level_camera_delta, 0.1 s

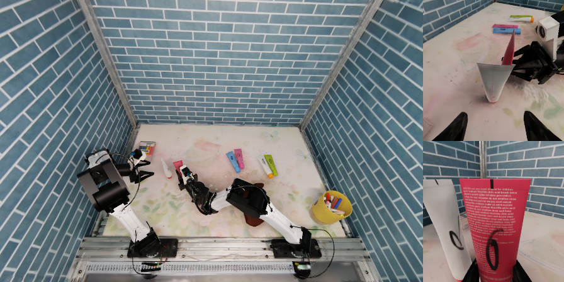R -136 810 482, -58 -4 82, 82 -2 58, 32. L -273 750 452, 81 46 37, 44 -4 -90, 63. Camera 893, 2 77 64, 100 -3 0

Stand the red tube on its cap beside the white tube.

R499513500496500499499 L500500500500500500499
